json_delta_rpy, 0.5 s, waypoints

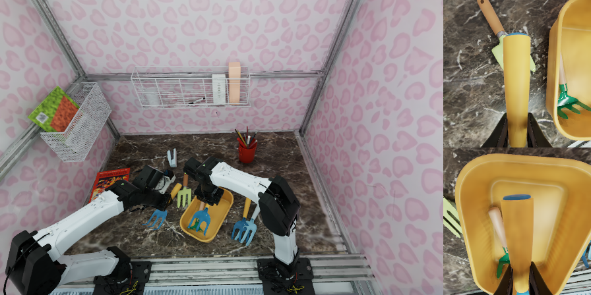R 226 -22 112, 4 6 -100, -42 -91 -7, 19. L 226 148 123, 32 -29 -90, -44 -89 13, 18. Camera -152 -79 873, 66 0 -75, -2 -100 -2

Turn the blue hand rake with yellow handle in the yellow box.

{"right": {"position": {"x": -9.7, "y": 0.7, "z": -0.2}, "rotation": {"roll": 0.7, "pitch": 0.8, "yaw": 3.2}, "grip": 0.00}, "left": {"position": {"x": -0.2, "y": 0.1, "z": 0.0}, "rotation": {"roll": 0.0, "pitch": 0.0, "yaw": -0.1}, "grip": 0.00}}
